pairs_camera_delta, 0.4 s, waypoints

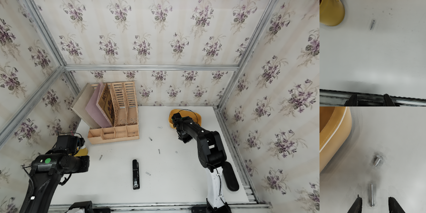R 188 223 954, 34 52 78, 43 66 -62, 29. L -361 281 655, -7 42 90, 99 -6 11, 27. Camera 883, 2 -68 -73

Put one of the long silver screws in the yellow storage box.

R: position x=+0 y=+0 z=+1 rotation rx=+0.2 ry=-0.4 rz=+0.3 grip=-1 | L: position x=+4 y=-2 z=-6 rotation rx=+1.3 ry=+1.3 rz=+0.7 grip=+1
